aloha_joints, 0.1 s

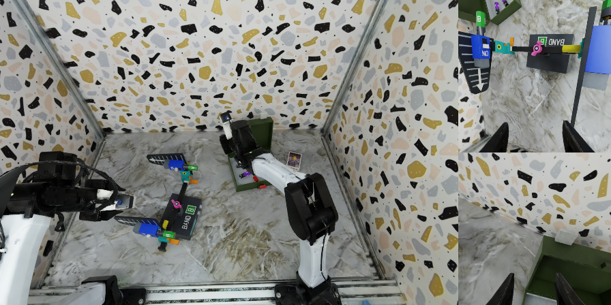R joints 27 112 84 3 6 -8, 530 -67 221, 87 29 -41, 39 -90 18, 43. L joints 2 62 78 -81 23 97, 209 249 288, 41 -39 -82, -88 7 -47, 53. Camera -119 -55 884, 64 -2 -77, -3 -100 0
[0.044, 1.081, 1.360, -1.416, 0.407, 1.686, 0.57, 0.463, 1.958, 1.466, 0.054, 0.100, -0.132, 0.46]

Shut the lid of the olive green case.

[0.044, 1.081, 1.360, -1.416, 0.407, 1.686, 0.57, 0.432, 2.017, 1.593, -0.045, 0.132, -0.016, 0.47]
